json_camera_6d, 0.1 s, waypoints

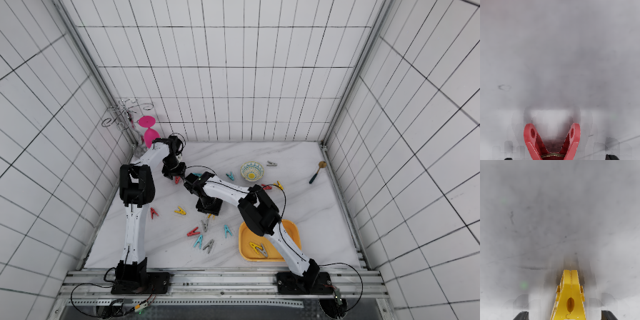R -130 240 928, 0 64 77, 97 18 -15, 47. L -323 92 1054, 0 65 76, 100 1 -1, 54. Camera 887, 0 -64 -77
{"right": {"position": [-0.130, 0.240, 0.928], "rotation": [0.237, -0.745, 0.624, 0.972, 0.184, -0.150], "gripper": 0.047}, "left": {"position": [-0.323, 0.092, 1.054], "rotation": [0.010, -0.761, 0.649, 1.000, 0.006, -0.008], "gripper": 0.054}}

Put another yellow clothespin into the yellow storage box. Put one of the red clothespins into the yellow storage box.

{"right": {"position": [-0.127, 0.243, 0.929], "rotation": [0.223, -0.746, 0.628, 0.975, 0.163, -0.154], "gripper": 0.047}, "left": {"position": [-0.324, 0.097, 1.056], "rotation": [0.000, -0.755, 0.655, 1.000, 0.003, 0.003], "gripper": 0.054}}
